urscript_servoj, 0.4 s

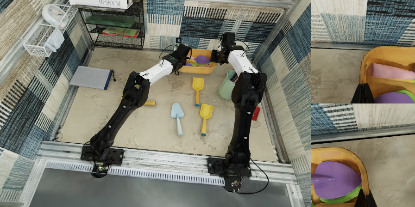R joints 4 137 124 -38 0 7, 618 -267 98, 61 3 -79, -3 -100 -6, 3. L joints -35 152 139 -23 -27 -23, 606 -32 104, 85 -5 -53, -1 -100 7, 3. Camera -182 46 845, 51 3 -86, 9 -100 2
servoj([0.0747, 2.3904, 2.1707, -0.6660, 0.0081, 0.1182]) # right
rq_move(246) # right
servoj([-0.6190, 2.6484, 2.4315, -0.3957, -0.4772, -0.3988]) # left
rq_move(246) # left

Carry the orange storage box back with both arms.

servoj([0.0762, 2.4004, 2.0574, -0.5270, -0.0146, 0.1169]) # right
rq_move(255) # right
servoj([-0.6229, 2.6560, 2.3395, -0.2860, -0.4981, -0.3852]) # left
rq_move(255) # left
